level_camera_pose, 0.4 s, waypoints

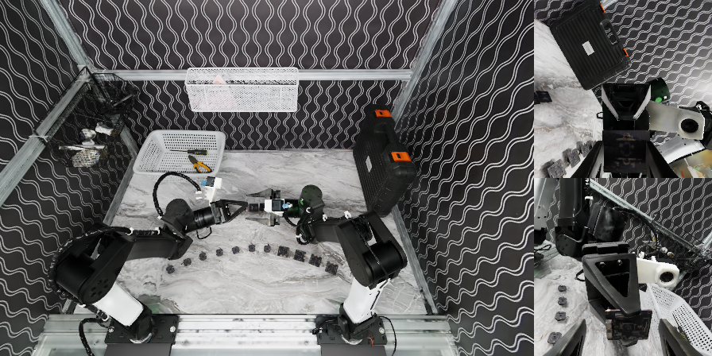R -52 656 417, -100 -6 0, 3 -48 88, 66. L -73 653 420, 95 -9 29, 6 -88 -47, 37. Camera 879, 0 78 63, 100 0 0
R487664354400494500503452588066 L482663355595491529506412453037

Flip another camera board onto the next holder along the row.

R486663356400494500503452588066 L482663355595491529506412452032
